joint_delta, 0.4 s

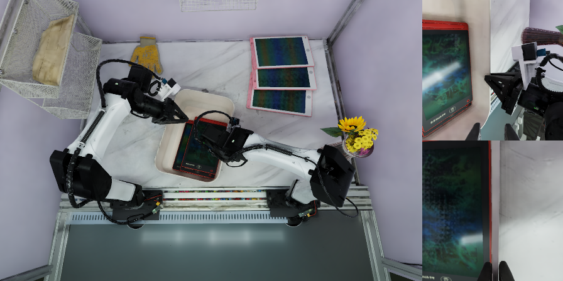R joints 61 92 64 -52 10 75, 176 -39 82, 22 7 -97, -24 -96 -12, 5. L joints -14 89 76 -69 52 -6, 253 105 208, -12 -79 -60, -14 -58 80, 20. Camera -45 4 911, 30 1 -95, -1 -100 -1

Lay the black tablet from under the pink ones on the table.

R499536477539500504496 L413475500478292429501
